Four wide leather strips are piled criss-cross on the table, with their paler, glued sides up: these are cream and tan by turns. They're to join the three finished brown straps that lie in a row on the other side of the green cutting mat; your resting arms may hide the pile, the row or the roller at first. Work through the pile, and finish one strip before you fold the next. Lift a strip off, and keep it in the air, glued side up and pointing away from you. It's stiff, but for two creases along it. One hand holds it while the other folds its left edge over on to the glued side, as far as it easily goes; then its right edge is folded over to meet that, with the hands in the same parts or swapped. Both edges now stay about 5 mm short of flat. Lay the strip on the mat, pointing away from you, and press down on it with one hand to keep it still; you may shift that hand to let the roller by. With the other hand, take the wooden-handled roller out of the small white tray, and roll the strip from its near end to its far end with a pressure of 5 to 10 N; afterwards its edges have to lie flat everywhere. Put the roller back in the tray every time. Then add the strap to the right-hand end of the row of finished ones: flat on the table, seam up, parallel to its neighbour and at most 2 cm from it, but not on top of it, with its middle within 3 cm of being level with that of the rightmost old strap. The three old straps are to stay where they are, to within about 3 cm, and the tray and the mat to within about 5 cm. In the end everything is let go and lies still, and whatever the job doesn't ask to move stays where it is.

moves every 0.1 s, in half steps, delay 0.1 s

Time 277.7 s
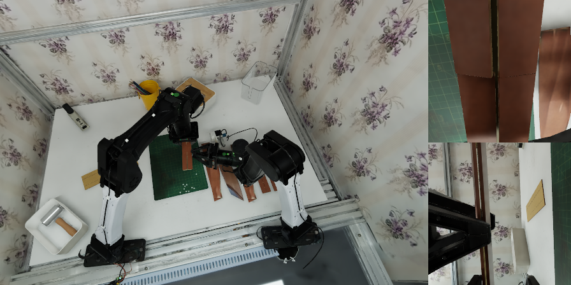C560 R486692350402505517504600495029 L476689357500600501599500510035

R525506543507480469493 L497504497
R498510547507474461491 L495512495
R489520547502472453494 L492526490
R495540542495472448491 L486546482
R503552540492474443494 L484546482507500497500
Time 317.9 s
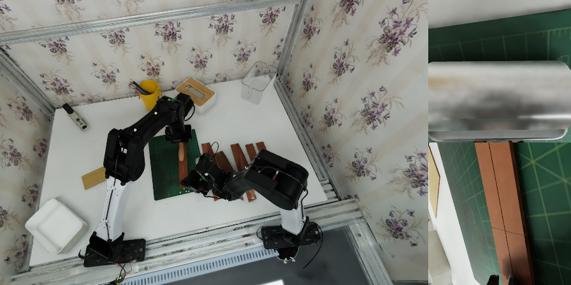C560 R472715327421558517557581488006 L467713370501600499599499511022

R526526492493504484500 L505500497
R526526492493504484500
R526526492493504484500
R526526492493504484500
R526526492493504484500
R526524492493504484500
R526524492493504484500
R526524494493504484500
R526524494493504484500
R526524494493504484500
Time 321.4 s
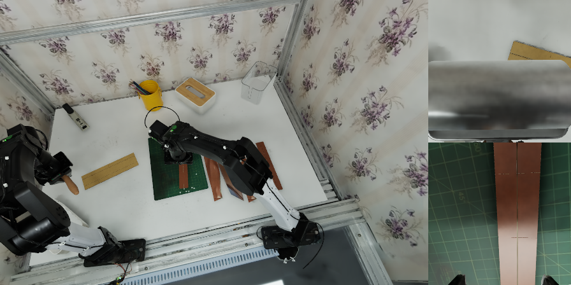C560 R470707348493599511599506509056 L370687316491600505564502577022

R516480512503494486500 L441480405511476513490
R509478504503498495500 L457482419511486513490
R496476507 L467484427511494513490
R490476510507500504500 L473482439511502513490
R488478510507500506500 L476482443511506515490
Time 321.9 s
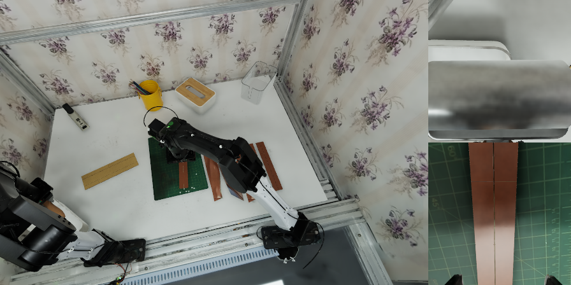C560 R473707349501600510599498512057 L364689295493600503551501586022

R488482510507500506500 L478484452511508515490
R490486506505500505500 L481484459511508517490
R491488504 L480480481511508517490
R491488504 L480476500511508517490
R491490502 L477474511510508519490
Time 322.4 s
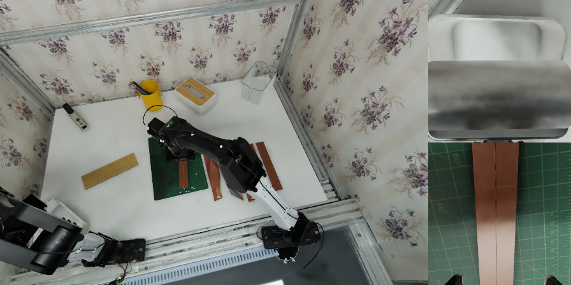C560 R472706350500599511599498512057 L363690285494600503552500585022

R494490501 L478474514511504517490
R496490501 L479474512510502519490
R498490500 L479474512509502516490
R500492500 L481476510509502516490
R500492500 L486484507506500512490
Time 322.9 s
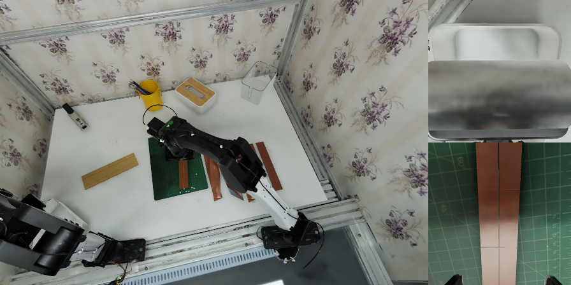C560 R472706350500599512599499512057 L362688286490599506554500584022

R500492498 L488490506503500507490
R500492498 L491496502
R500494498 L494498501
L496498501
R502502498 L496498501
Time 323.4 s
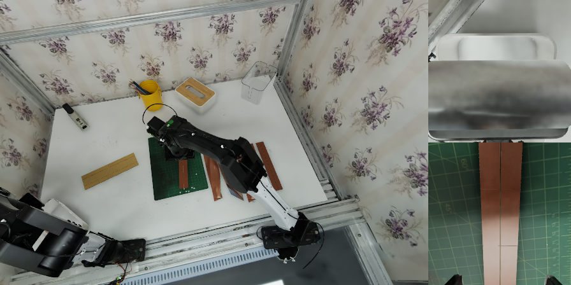C560 R472704350499599513599500512057 L361687287487599507554501584022

R502504498 L496498501
R502504498 L496498501
R502504498
R500504498
R500504498
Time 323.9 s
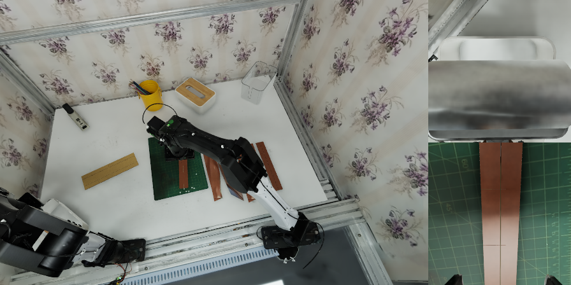C560 R472704350499599513599500512057 L361687287486599508554501584022

R500504498
R502504500
R502504500
R500504500
R500504498
R500504498
R500504500
L502516498
L502530498
L502554498
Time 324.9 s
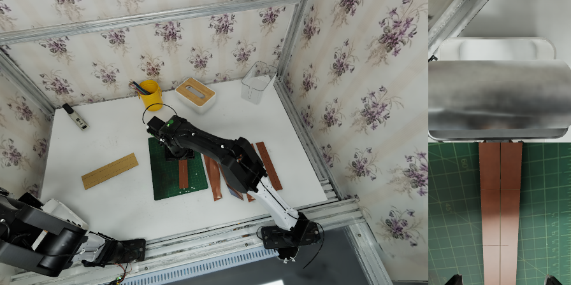C560 R472704350499599513599500512057 L360687287486599508554501584022

L507574495497500495490
L507582495497500493490
L505580497
L500568498
L500560498
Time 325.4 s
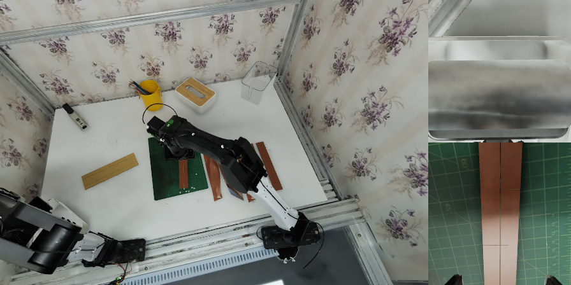C560 R472704350499599513599500512057 L361701287489599507554500584022

L500550498
L502548498
L505536497
L507534495
L510532494
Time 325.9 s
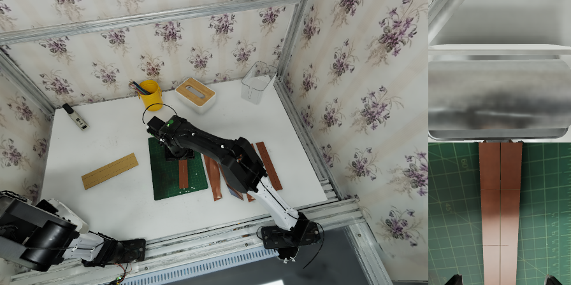C560 R472704350499599513599500512057 L360707287487599508554501584022

L512534492
L514530493
L514530493
L514530493
L514532491
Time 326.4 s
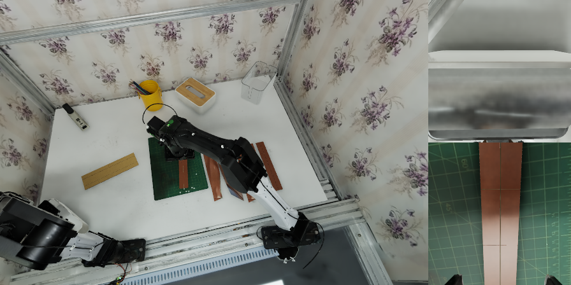C560 R472704350499599513599500512057 L359710288486599508554501584022

L516532491
L516526491
L514520493
L514516491
L516516491
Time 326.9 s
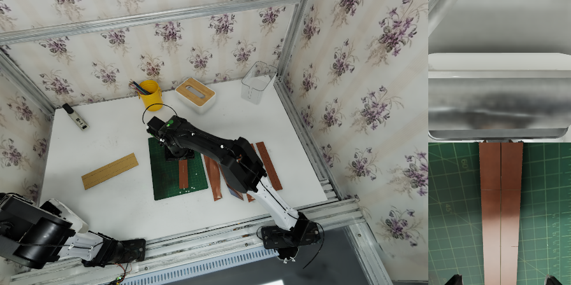C560 R472705350499599513599500512057 L359712288486599508554501584022

L516516491
L518516492497500495490
L516512493
L512508494
L505502497
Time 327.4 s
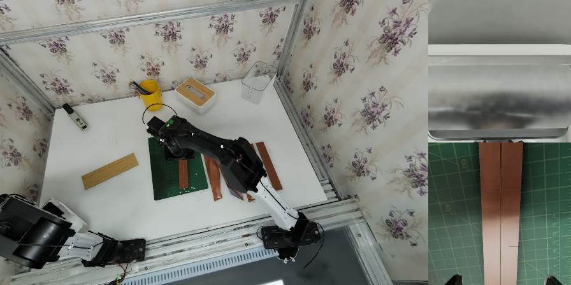C560 R472705350499599513599500512057 L361714287488599507554500584022

hold
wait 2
R500514500 L500500498500500500524
R500528498 L500500498500500498524
R502548498 L500500500500500498521
R505564495 L504500501
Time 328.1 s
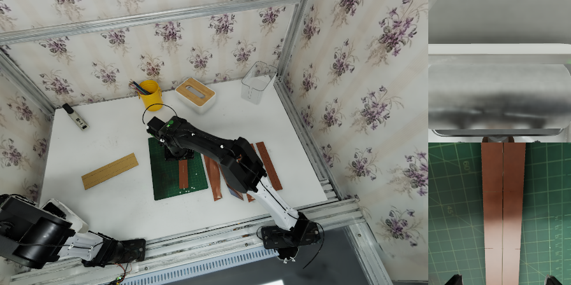C560 R471707350498599513599500512057 L361714287487599507554501584045

R503558497 L504500499
R500550500 L504500499
R500536500 L505484497
R500528498 L507468497
R503526497 L507436495
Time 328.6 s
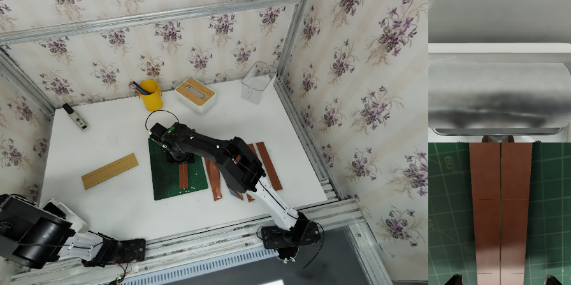C560 R471714350498599513599500512057 L361713287489599507554500584045

R505526495 L510410494
R508524494 L514390493
R510520494497500495500 L523384491
R510516494497500495500 L537406500495516493500
R510514494 L548430513494528490500
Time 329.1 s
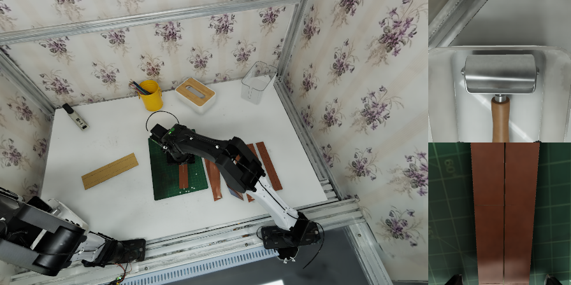C560 R471716351498599513599501511057 L360692287484598509555502584045

R508512494 L555464527492542490500
R507508495 L553482537492550492500
R507508495 L547490539491552494500
R507508495 L535490543494552499500
R507508495 L531488544494552501500
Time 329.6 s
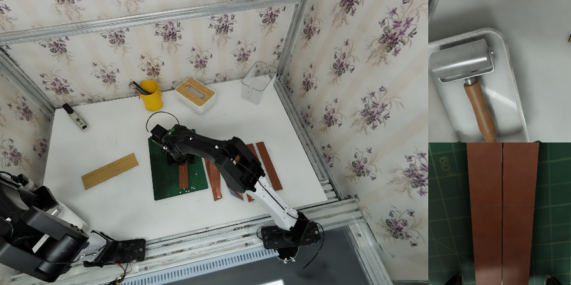C560 R471717350498599513599500511057 L368688296490599509578502563045

R507508495 L529492545494552501500
R507508495 L529496545494552499500
R507508495 L527498545494552499500
R507508495 L527500543494552499500
R505508495 L527500545494554501500
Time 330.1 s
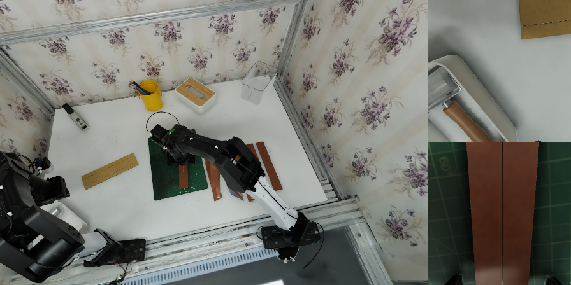C560 R471717350498599513599500511057 L374687306493599509594504533045

R507508495 L527504545494554501500
R507508495 L527506545494554501500
R507508495 L525510543494552499507
R507508495 L523510544496552501507
R507508495 L522514546498554502509
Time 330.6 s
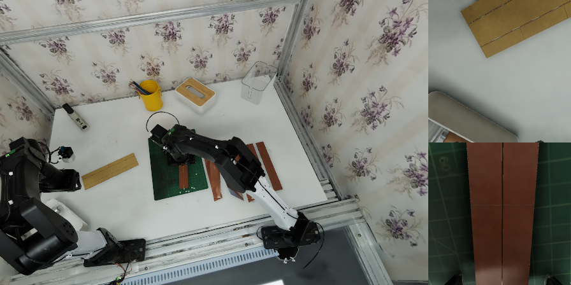C560 R471717350498599513599500511057 L380689314497600506600503499052

R507508495 L522516548498554502505
R507508495 L520518550498554502508
R507508495 L519520551498554502506
R507508495 L520522550500556502509
R507508495 L520524550500556502506
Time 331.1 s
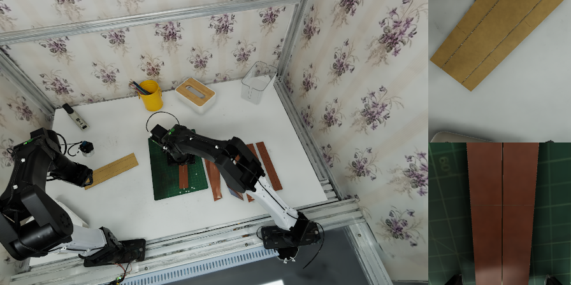C560 R471717350498599513599500511057 L386694323499600504594502465064

R507508495 L520524550500556502509
R507508495 L519524551498556500506
R507508495 L521524552498556500509
R507508495 L522526550498556500506
R507508495 L524526548498556500509
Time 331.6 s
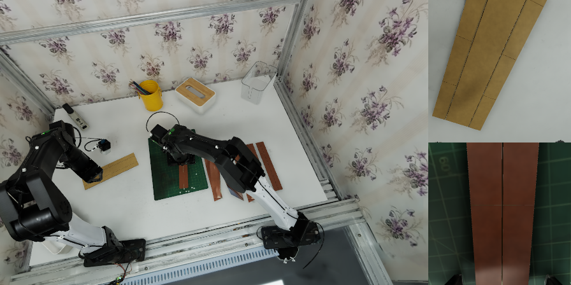C560 R471717350498599513599500511057 L390699332500600501576501435078

R505508495 L524526548498556500506
R507508495 L521522544500550500507
R507508495 L518520539500546500500
R507508495 L511514525500532500500
R507508495 L507508516500518500500
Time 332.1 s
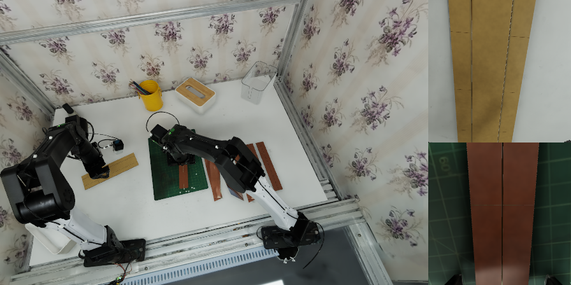C560 R471717350498599513599500511057 L395703339500600500553500415087

R507508495 L505504507498510500500
R507508495 L503502505
R507508495 L503502503
R507508495 L506504501
R507508495 L506504499
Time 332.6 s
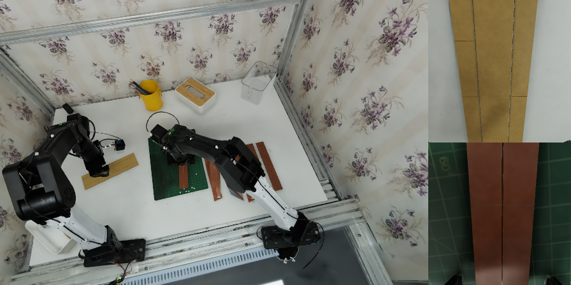C560 R471717350498599513599500511057 L394703340500600500550500413087

R507508495 L504502499
R507508495
R507508495 L501500496
R507508495 L501500496
R507508495
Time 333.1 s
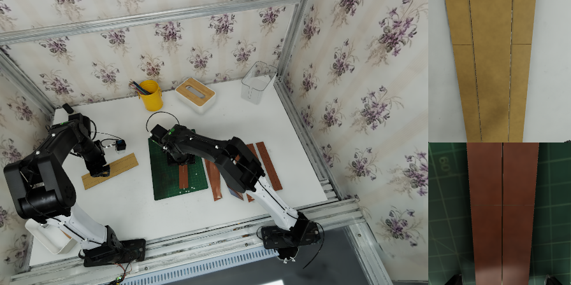C560 R471717350498599513599500511057 L395704341500600500549500413087

R507508495
R507508495
R507508495497500497495
R507508495497500497495
R505508495498500498492
